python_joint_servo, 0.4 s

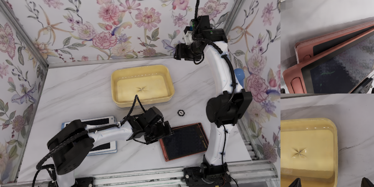R joints 3 119 133 -72 -11 6, 492 -250 261, 50 21 -84, 3 -97 -23, 63. L joints -61 112 69 -11 18 -72, 184 -134 53, 1 -63 -78, 9 -77 63, 92. Camera -84 -14 847, 55 -3 -84, -8 -100 -2
right.servo_j([0.054, 2.081, 2.313, -1.262, -0.201, 0.112])
right.gripper.move(0.063)
left.servo_j([-1.065, 1.946, 1.199, -0.199, 0.312, -1.262])
left.gripper.move(0.092)

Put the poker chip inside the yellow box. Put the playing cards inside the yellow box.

right.servo_j([0.075, 1.982, 2.100, -1.169, -0.124, 0.187])
right.gripper.move(0.064)
left.servo_j([-1.065, 1.909, 1.392, -0.561, 0.131, -1.274])
left.gripper.move(0.093)
